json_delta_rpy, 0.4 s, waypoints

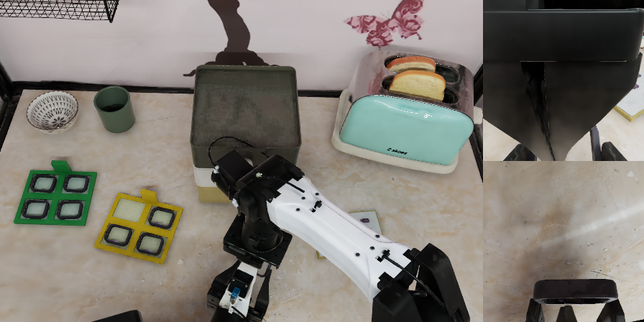R 279 -30 96, -14 9 -99, -43 -90 -2, 0. L 269 -33 84, 90 -41 -12, -42 -91 -2, 49. Camera 5 0 867, 54 -1 -84, 1 -100 2

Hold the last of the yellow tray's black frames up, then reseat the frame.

{"right": {"position": {"x": 2.7, "y": -4.6, "z": -21.8}, "rotation": {"roll": -1.0, "pitch": 1.2, "yaw": 0.6}}, "left": {"position": {"x": -1.0, "y": 1.0, "z": 4.0}, "rotation": {"roll": -0.1, "pitch": 0.1, "yaw": -0.1}, "grip": 0.36}}
